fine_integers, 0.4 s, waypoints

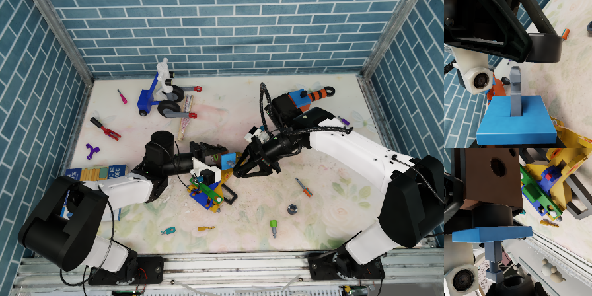R 219 -18 177, -25 77 -58, -19 -63 -75, 30. L 274 30 148, 24 -94 -23, -61 3 -79, 48. Camera -100 31 833, 51 0 -86, -2 -100 -1
21850,-1812,17709,-22161,808,3970,3035,27413,2976,14844,9700,-20766,17896,4782

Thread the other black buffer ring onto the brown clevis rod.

22254,-1239,18957,-21776,510,3753,1474,27371,3038,14752,9762,-20751,17910,3390
